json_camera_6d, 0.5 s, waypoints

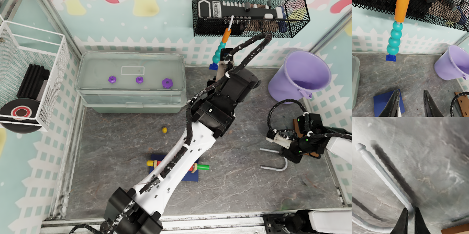R 469 160 762, -6 41 91, 62 -70 36, 7. L 168 -124 558, 31 -58 75, 94 7 -33, 29. Camera 750, 7 -40 -91
{"right": {"position": [0.469, 0.160, 0.762], "rotation": [-0.780, -0.589, 0.213, 0.623, -0.696, 0.357], "gripper": 0.007}, "left": {"position": [0.168, -0.124, 0.558], "rotation": [-0.136, -0.811, -0.570, 0.941, 0.074, -0.330], "gripper": 0.029}}

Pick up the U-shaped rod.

{"right": {"position": [0.460, 0.132, 0.707], "rotation": [-0.742, -0.666, -0.083, 0.628, -0.733, 0.261], "gripper": 0.000}, "left": {"position": [0.174, -0.056, 0.530], "rotation": [-0.224, -0.962, -0.152, 0.831, -0.108, -0.545], "gripper": 0.028}}
